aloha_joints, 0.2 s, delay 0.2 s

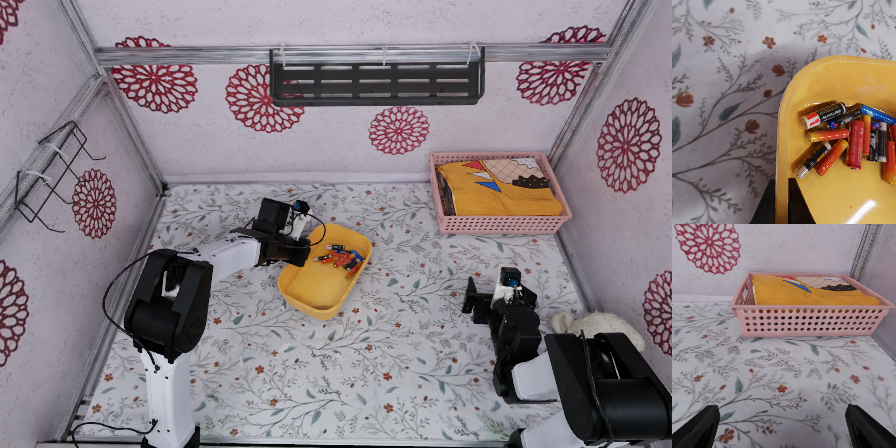R joints 1 92 9 68 6 0, 354 -318 101, 97 -9 -23, -8 -100 4, 88. L joints -18 120 80 -14 13 2, 479 111 54, 48 -39 -78, -46 -88 16, 5. Camera -105 1 882, 63 3 -78, 2 -100 -3
[-0.309, 2.098, 1.390, -0.244, 0.230, 0.030, 0.06, 0.013, 1.597, 0.163, 1.188, 0.105, -0.002, 1.00]

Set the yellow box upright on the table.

[-0.327, 2.114, 1.479, -0.306, 0.720, 0.484, 0.00, 0.013, 1.597, 0.163, 1.188, 0.105, -0.002, 1.00]
